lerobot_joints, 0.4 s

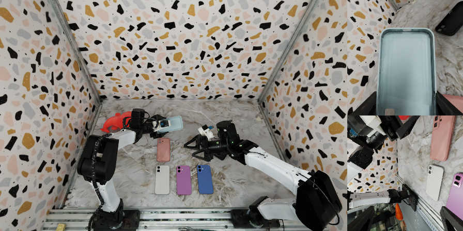R joints 31 76 48 -11 -46 57, 239 -24 199, 10 89 -44, 0 -44 -90, 94. L joints -13 104 58 10 41 61, 426 97 134, 45 -78 -43, -83 -20 -52, 75. Camera -136 61 893, 64 -1 -77, -1 -100 1
{"right_j1.pos": 30.6, "right_j2.pos": 76.2, "right_j3.pos": 47.7, "right_j4.pos": -10.9, "right_j5.pos": -45.7, "right_j6.pos": 57.3, "right_grip.pos": 99, "left_j1.pos": -12.6, "left_j2.pos": 103.8, "left_j3.pos": 58.2, "left_j4.pos": 10.1, "left_j5.pos": 41.0, "left_j6.pos": 60.9, "left_grip.pos": 79}

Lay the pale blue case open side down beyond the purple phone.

{"right_j1.pos": 23.4, "right_j2.pos": 70.8, "right_j3.pos": 34.0, "right_j4.pos": 18.5, "right_j5.pos": -64.8, "right_j6.pos": 72.3, "right_grip.pos": 100, "left_j1.pos": -15.0, "left_j2.pos": 94.3, "left_j3.pos": 48.6, "left_j4.pos": 23.1, "left_j5.pos": 49.3, "left_j6.pos": 67.2, "left_grip.pos": 69}
